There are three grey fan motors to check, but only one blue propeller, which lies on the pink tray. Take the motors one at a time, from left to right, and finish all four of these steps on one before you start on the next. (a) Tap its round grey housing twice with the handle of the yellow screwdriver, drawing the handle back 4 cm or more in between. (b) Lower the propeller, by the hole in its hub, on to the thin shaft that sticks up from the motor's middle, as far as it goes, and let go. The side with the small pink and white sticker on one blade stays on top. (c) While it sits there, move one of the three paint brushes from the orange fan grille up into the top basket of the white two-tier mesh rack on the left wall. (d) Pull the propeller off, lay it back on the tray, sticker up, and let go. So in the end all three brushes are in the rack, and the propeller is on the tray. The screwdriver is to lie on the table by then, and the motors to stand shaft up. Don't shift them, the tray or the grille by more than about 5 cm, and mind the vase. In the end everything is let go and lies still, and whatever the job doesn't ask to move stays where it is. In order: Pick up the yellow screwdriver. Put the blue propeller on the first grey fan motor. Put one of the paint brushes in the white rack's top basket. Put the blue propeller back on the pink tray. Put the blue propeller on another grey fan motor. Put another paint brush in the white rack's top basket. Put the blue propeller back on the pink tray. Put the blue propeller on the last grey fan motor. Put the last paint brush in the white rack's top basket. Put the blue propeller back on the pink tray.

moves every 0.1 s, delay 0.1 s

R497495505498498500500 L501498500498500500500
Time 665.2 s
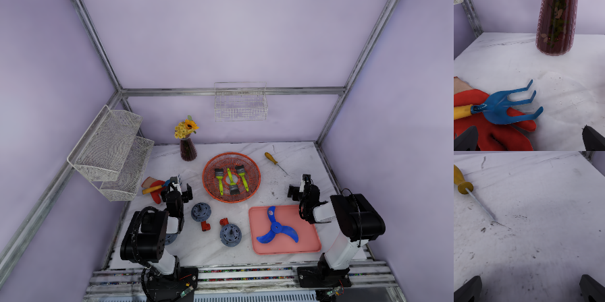C548 R596723381512549587599498487094 L436710375482535592598506518094

R494490510496496499500 L501495500495501500500
R489482523493492498489 L503487500490502500495
R484473533492489498489 L504478501487503500495
R483474533491487498493 L505478501485504501500
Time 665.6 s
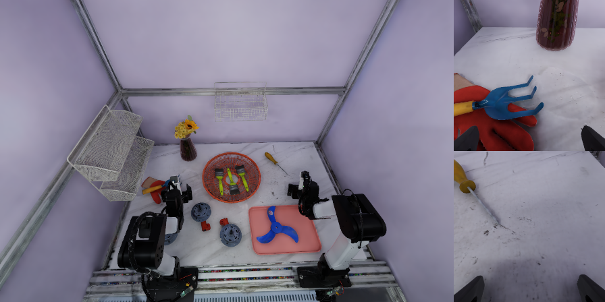C548 R595721386510553585600497491087 L436708375482540590598507517091

R480485530487485497491 L506487495479505501500
R477496527484482497491 L507496491473507501500
R479503522485484497495 L507500489475506500500
R477509522484483498493 L508493488474507500492
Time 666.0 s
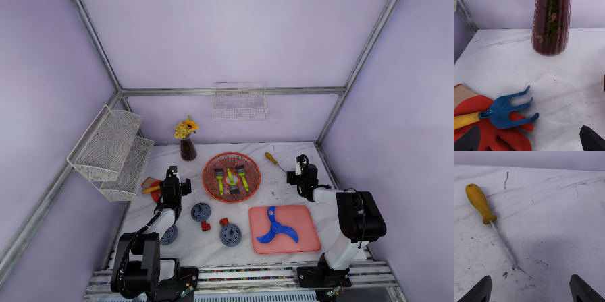C548 R590711399500557582600494504075 L437698377485552584599509512090

R476513521483482498493 L507490486472508500492
R474508528484479499489 L508483486470510499492
R473504531486478499493 L508482486469510499500
R472504528487478500490 L508491482467511498494
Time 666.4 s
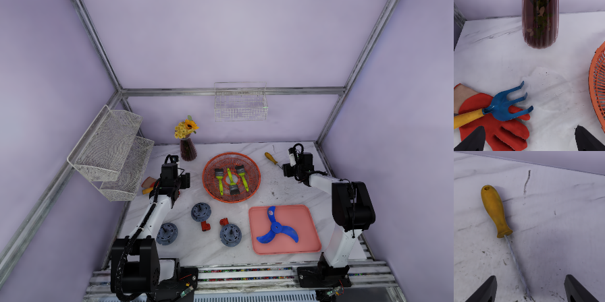C548 R583711412487567573597494523062 L440687378492569572600509502079

R474506523488479500493 L508498478467510498500
R479509513489483500500 L506502476472509498500
R481508509490484501493 L505501477476508498495
R483507506491486501493 L504499480479507498495
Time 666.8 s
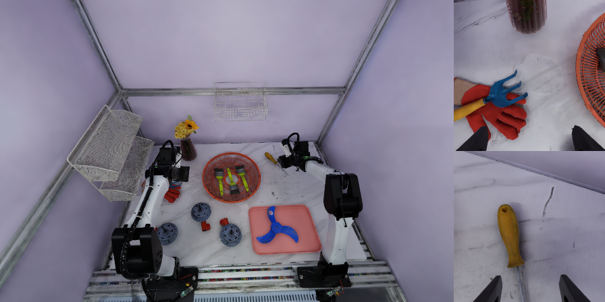C548 R578710420477571566592495538054 L441683376498583556599507492075

R484505508493488501500 L503497485482506498500
R486505506494490501500 L503496487485505498500
R488505504494491501500 L503497487487504498500
R489505503495492501500 L502498489489504498500
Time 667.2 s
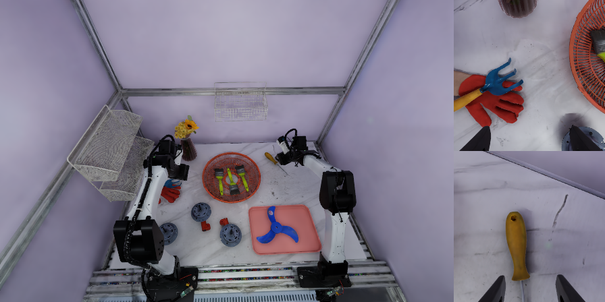C548 R575710425470574560588498547049 L443681374502591542599504486071

R491504500495494501500 L501499491492503498500
R491504500496494501500 L501499492493502498500
R491504502496494501500 L501498493493502498500
R490503505497494502500 L501496496493502498500
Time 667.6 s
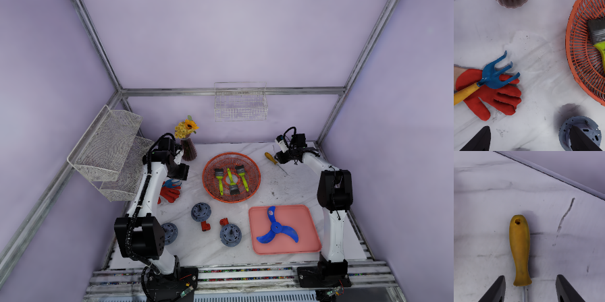C548 R574710426467575557586499551049 L443680372504593537599502484071

R491504503497495502500 L501497496494502498500
R492505499497496501500 L500500495495501499500
R494505497497496501500 L500501494496501499500
R494503498498497501500 L500501496497501499500
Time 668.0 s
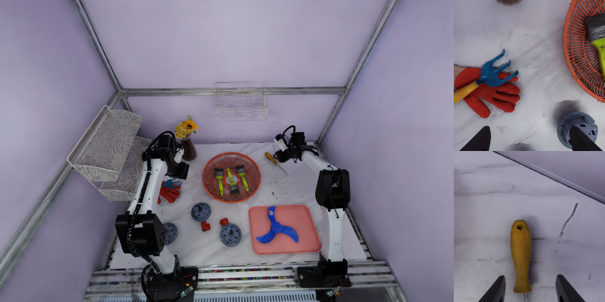C548 R573711427465576555585500553049 L443679372505594534598501483071

R494502499498497501500 L500500497
R495503499498498501500
R496503499
R496503498
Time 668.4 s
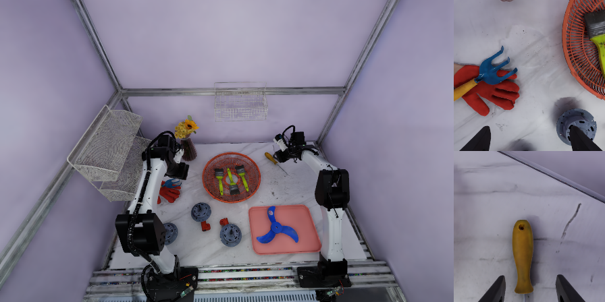C548 R572711427464576554584501555049 L443679371506594533598500482071

R498501499
hold
R500498501
hold
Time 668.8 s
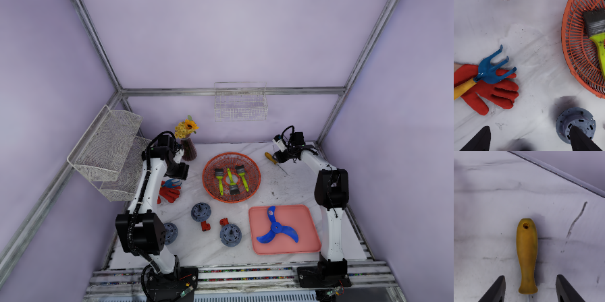C548 R571711426463576553583501555049 L443679371506594532598500482071

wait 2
R499509501500500500494
R497517501500499500494
R497517501
R496521500
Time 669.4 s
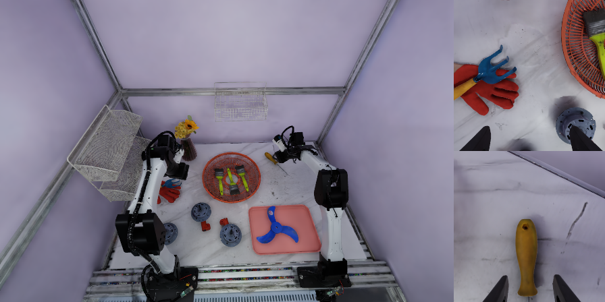C548 R571713427463576553583501556044 L443679371506594532598500482071

R497522499
R497522498500499500500
R498520499
R499517499
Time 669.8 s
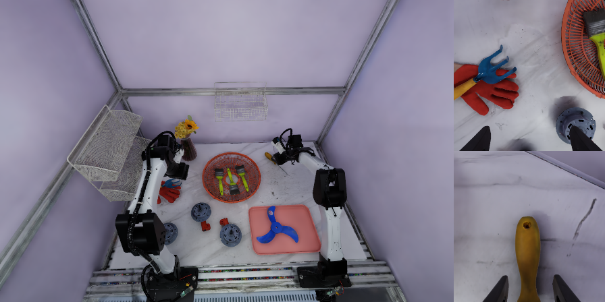C548 R570718427463577552583502556044 L443679371506594532598500482071

R499515499
R499515498
R499514498
R499515497
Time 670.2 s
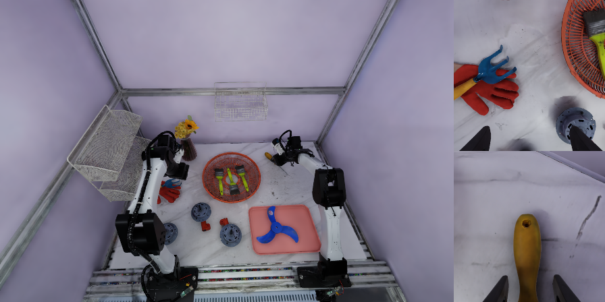C548 R570720427463576553583501556044 L443679371506594532598500482071

R499516497
R499514497
R499512497
R499510497
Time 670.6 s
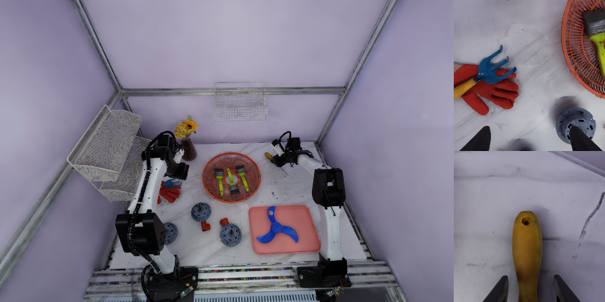C548 R570722427463576553583501556044 L443679371506594532598500482071

R499508497
R499509497
R499509497
R500507497
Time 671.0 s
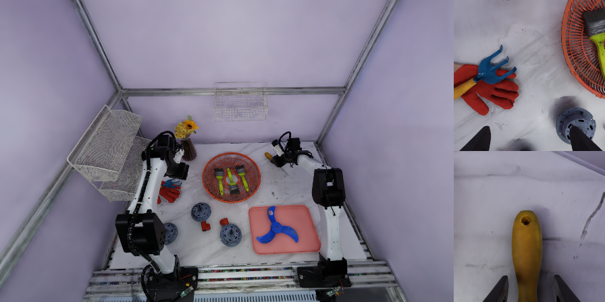C548 R570723427463576553583501556044 L443679371506594532598500482071

R500505498
hold
hold
hold
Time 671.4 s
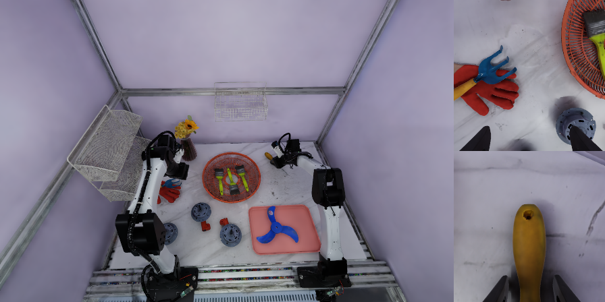C548 R570724427463576552582501557044 L443679371506594532598500482071

hold
hold
R500500500500500500460
R500500500500500500460
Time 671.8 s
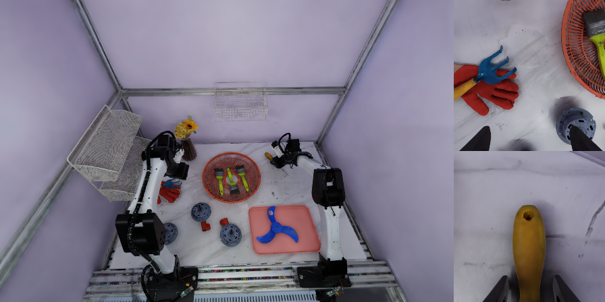C548 R570724427463576553582501557023 L443679371506594532598500482071

R500500500500500500477
R501500500500500500480
R500500500500500500480
R500500500500500500480
R500490499
R500479499
R491465488500498500490
R481451478500496500490
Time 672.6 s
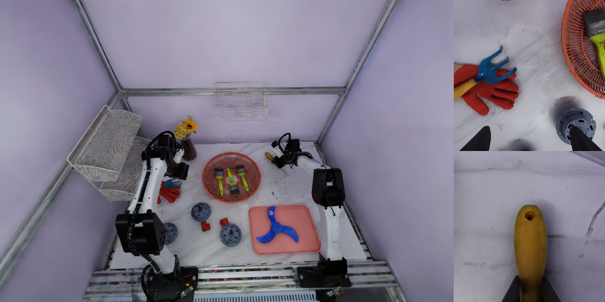C548 R570724426462577552582502557020 L443679371506594532598500482071

R472447469500495500490
R467444467503494500490
R468448470505495500490
R472456471504496500490
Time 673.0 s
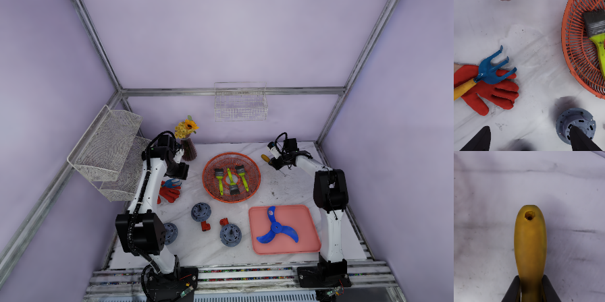C548 R560715415459578547578503563020 L443679371506594532598500482071

R475462471503497499490
R476464472503498499490
R475464470504498500490
R474464470504498500490
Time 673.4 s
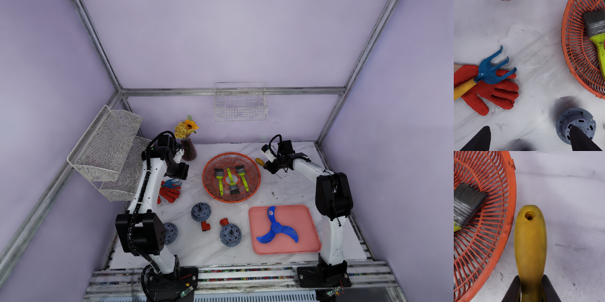C548 R552712406457579543574503567020 L443679371506594532598500482071

R474466470504498501490
R471469470504497501490
R472472470504497501490
R474471472505498501490
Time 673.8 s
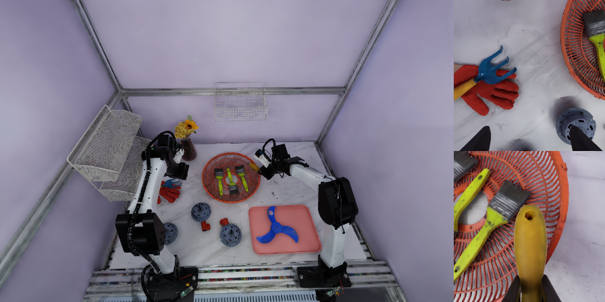C548 R541708393454580539569504573020 L443679371506594532598500482071

R474469473506498501490
R473468474506499502490
R473468475507499502490
R473468476506499502490
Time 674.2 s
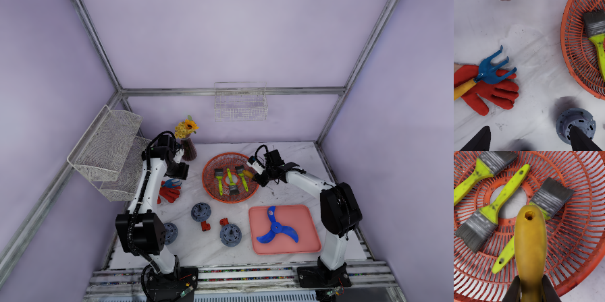C548 R532706382453581535564504577020 L443679371506594532598500482071

R473469475506499502490
R474470475506499502490
R475472473505499502490
R474472473505499503490
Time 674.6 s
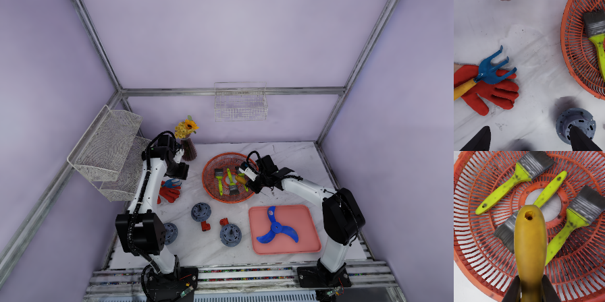C548 R522704371451581533559503581020 L443679371506594532598500482071

R474472474505500503490
R474472474505500503490
R473472474505500503490
R474472475505500504490
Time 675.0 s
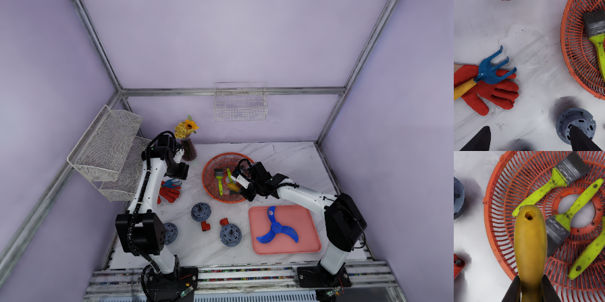C548 R512702360449580530554503584020 L443679371506594532598500482071

R473473475505500504490
R472473476505500504490
R472473477505500504490
R469471480505500504490
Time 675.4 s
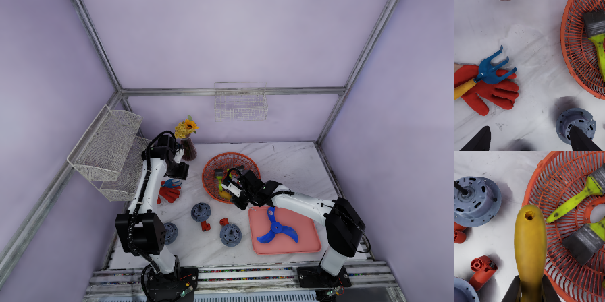C548 R504701351447580527549503587020 L443679371506594532598500482071

R466469484505500505490
R463468488505501505490
R459473492505501505490
R459481494503501503490
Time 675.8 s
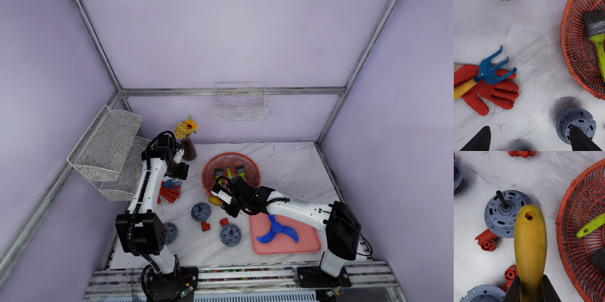C548 R492696342443578526544502590020 L443679371506594532598500482071

R461485496503501502490
R460484497503501502490
R459482496503501503490
R457482495503501504490
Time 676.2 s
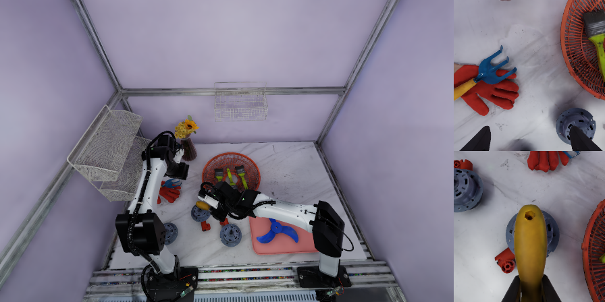C548 R479697337442578524540502592020 L443679371506594532598500482071

R458483495503500503490
R459486495502500503490
R461487496502501503490
R473487499502502502490
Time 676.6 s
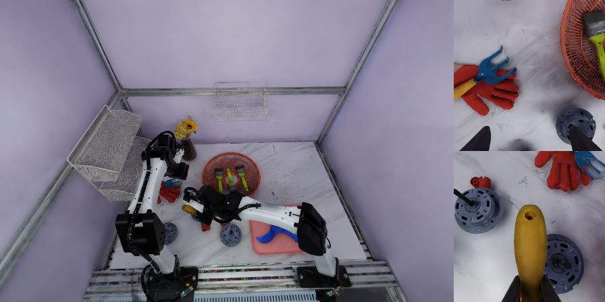C548 R463696333440577521535502594020 L443679371506594532598500482071

R478487499502502502490
R481486500502502502490
R480485501503502503490
R482486501503502503490
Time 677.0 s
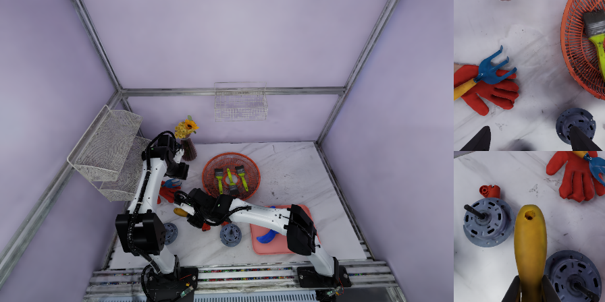C548 R456697331439577520534502594020 L443679371506594532598500482071

R486486501502502502490
R488486502502503502490
R489485503502503503490
R490485503503503503490
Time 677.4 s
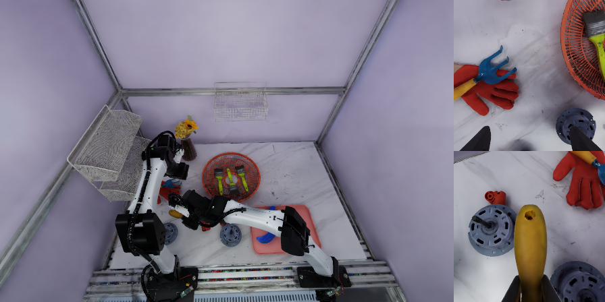C548 R452698329439577519532502595020 L443679371506594532598500482071

R490485503502503503490
R489485503503503503490
R491485504502503503490
R495485504502503503490
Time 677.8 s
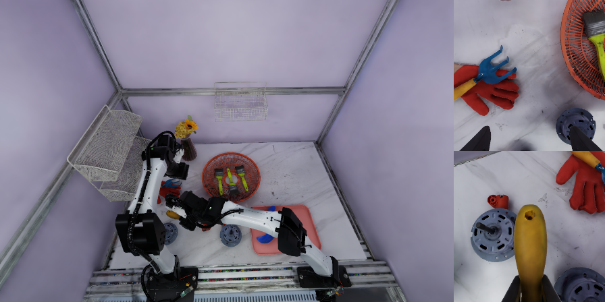C548 R450698329439577519532502595020 L443679371506594532598500482071

R497485505502503503490
R498484505502503503490
R497484505502503503490
R497484505502503503490
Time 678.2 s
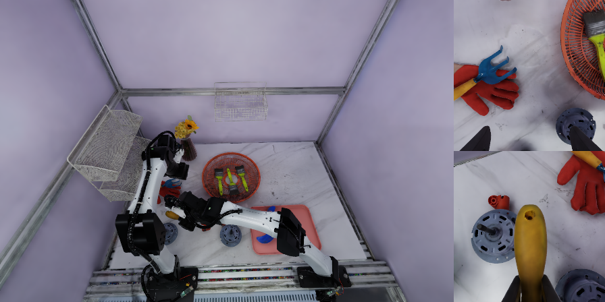C548 R449698329439577519532502595020 L443679371506594532598500482071

R497485504502503503490
R498490503502502502490
R500495501
R500496500
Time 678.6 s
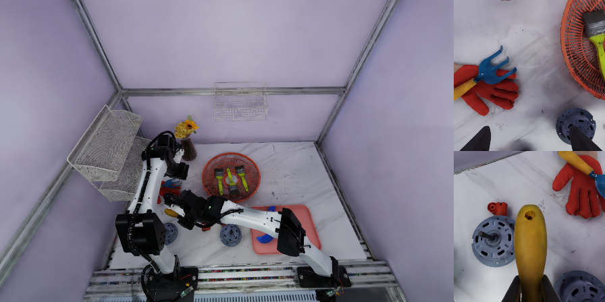C548 R449695330438575522534501594020 L443679371506594532598500482071

R500497500
R500497500
R500497500
R500497500
R500497500
R500497500
R500497500
R500497500
R500497500
R491506491
R482514482500500502490
R481515482
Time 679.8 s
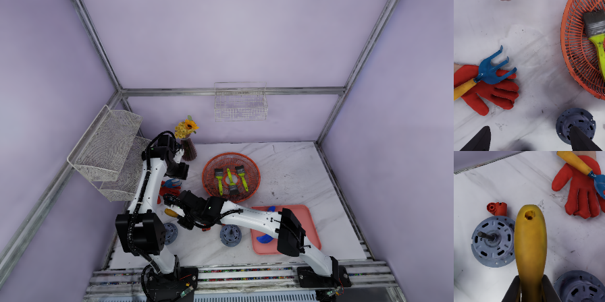C548 R448695328438575523534500594020 L443679371506594532598500482071

R483529482
R488544487
R493557494499502498490
R496564498499503497490
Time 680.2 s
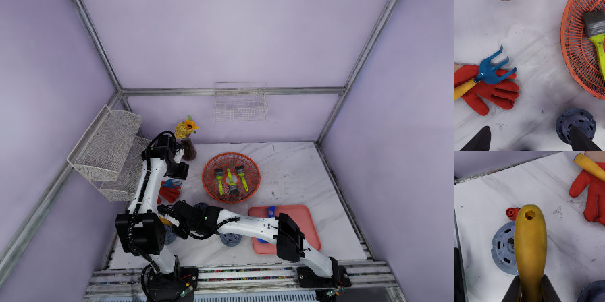C548 R444700321435573521532501595020 L443679371506594532598500482071

R500556501500502498490
R504546500
R504530500
R504520500
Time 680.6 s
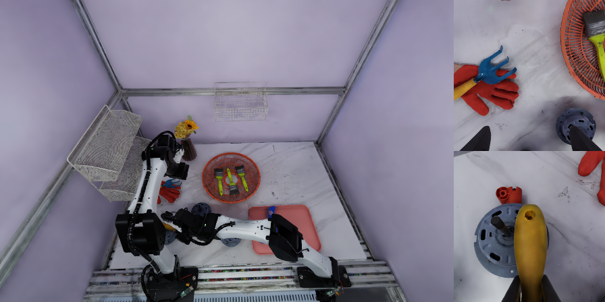C548 R444711321435572523534501594020 L443679371506594532598500482071

R508497504499501497490
R511473509498501496490
R513453519498501495490
R510435527
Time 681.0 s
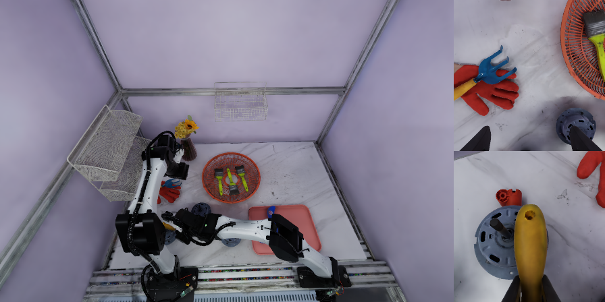C548 R444708322436573523534501594020 L443679371506594532598500482071

R509450524
R512481514499499496490
R509529492497498491490
R502550477496498490490
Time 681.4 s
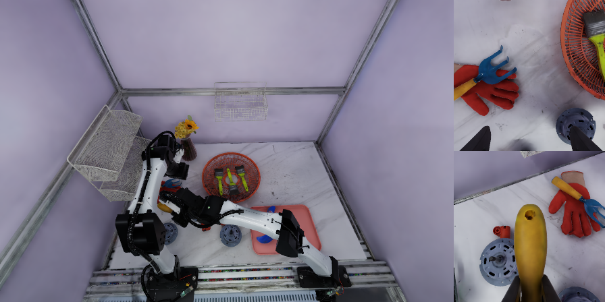C548 R444689331433569526537501593020 L443679371506594532598500482071

R496554473497498493490
R491553474498498496490
R492554485
R494555496
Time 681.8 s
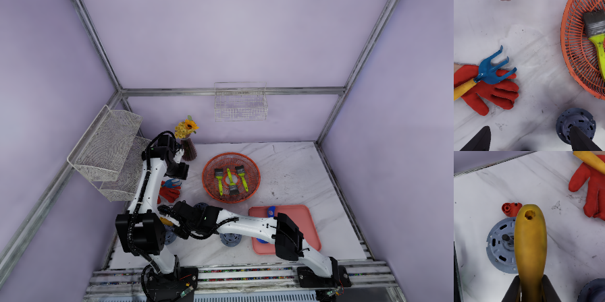C548 R444701320436574521532501595020 L443679371506594532598500482071

R499552502
R504548503
R505535504
R505523504
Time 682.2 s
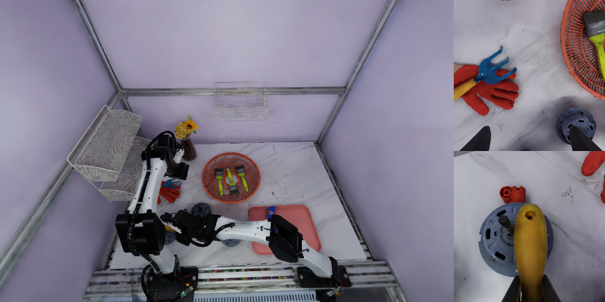C548 R444710320436573522533501594020 L443679371506594532598500482071

R509499507499501497490
R512476511498501496490
R513454521498501495490
R512434530499500497490
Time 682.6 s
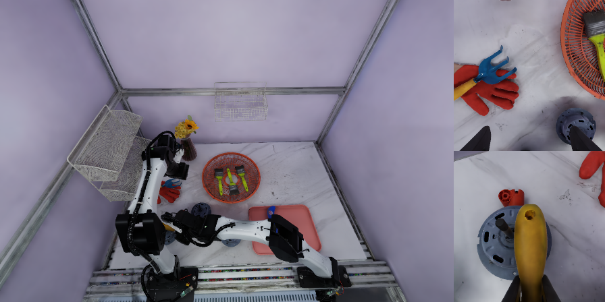C548 R444707322436574523534501594020 L443679371506594532598500482071

R510447525
R511479513499499496490
R514515499497498491490
R511523493496497490490
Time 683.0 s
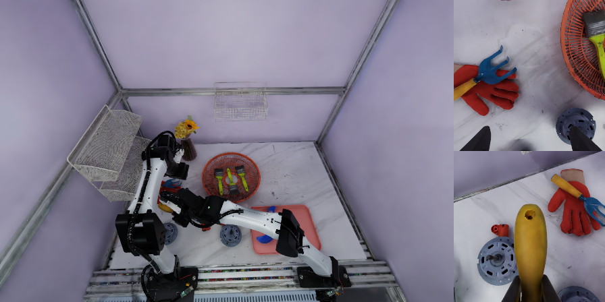C548 R444688331433569527537500593020 L443679371506594532598500482071

R506518493497498494490
R503515495498498495490
R501512496499498497490
R501511498499499497490
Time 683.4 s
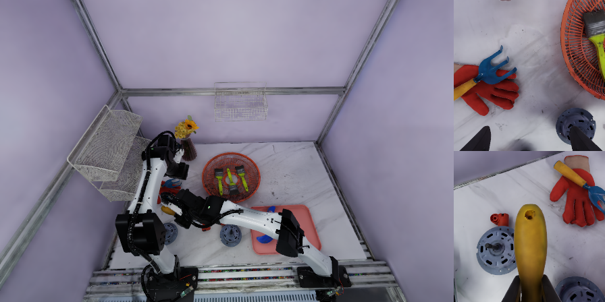C548 R446691330436573524536500593020 L443679371506594532598500482071

R500509499
R500509500
R500507501
R499503501
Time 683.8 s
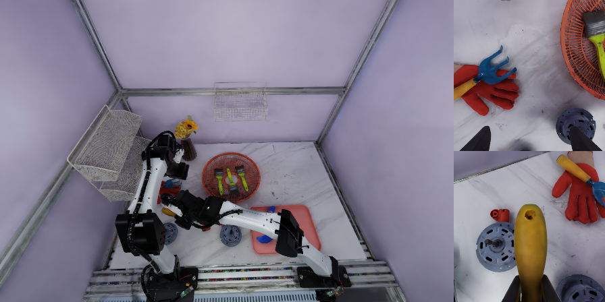C548 R447693329437575523535500594020 L443679371506594532598500482071

hold
R499498501
R499497501
R499497501
R499498501
R499497501
R499497501
R499497500
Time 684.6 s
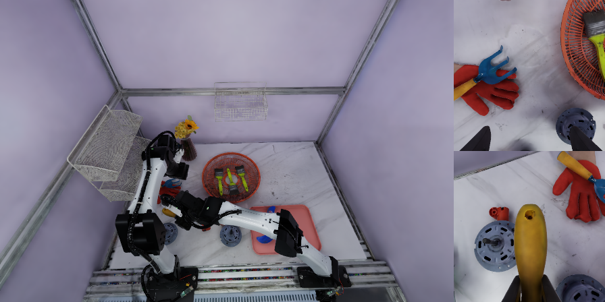C548 R447694329438575523535500594020 L443679371506594532598500482071

R500497500
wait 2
R504498501
R508498502
R523499505499503500490
R536496509499505500490
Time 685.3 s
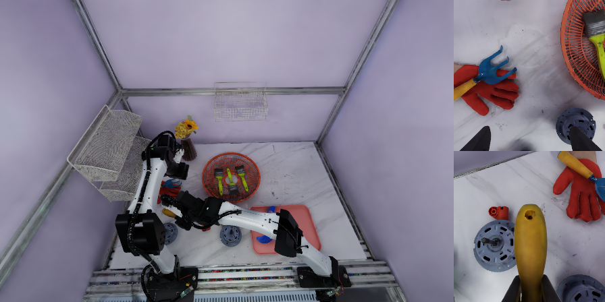C548 R448698329440577522535500594020 L443679371506594532598500482071

R544483512500507502490
R543467518502508507490
R541464520503508508490
R541470518502508507490
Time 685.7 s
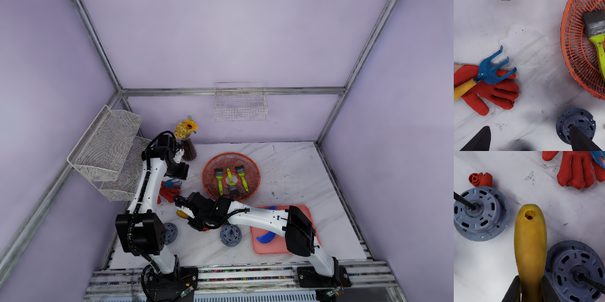C548 R463699331445580524540500592020 L443679371506594532598500482071

R541479516501508506490
R543485515501508504490
R544488514501508504490 L507502497
R544486515501508504490 L515505493500501500500
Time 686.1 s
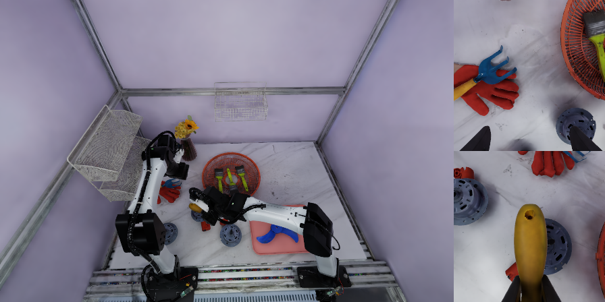C548 R476697336446580528547501589020 L443679371506594532598500482071

R544486515501508504490 L527509488500503500500
R544486516501508504490 L537511482500504500500
R544489515501508504490 L542507479501503500500
R544491515501508503490 L541503480503502499500
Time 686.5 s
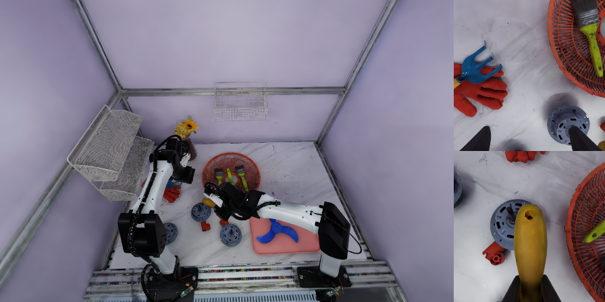C548 R489697340449580532553501585020 L451684368508595529597499477071

R544493514502507503490 L539504481503501499500
R544494514502507503490 L538506482503500500500
R544495513502506503490 L538508482503500500500
R543496514502506503490 L538508482503500500500
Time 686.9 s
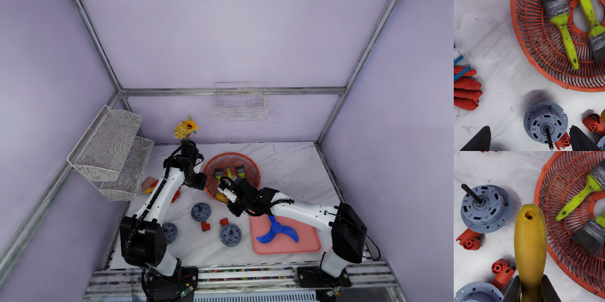C548 R504698346453580536562501579020 L467687362510595528596499471071

R542497514502506503490 L537507482503500499500
R543498514502506503490 L537506482503500499500
R542499513502505502490 L537506482503500499500
R542499513502505502490 L537507481503500499500
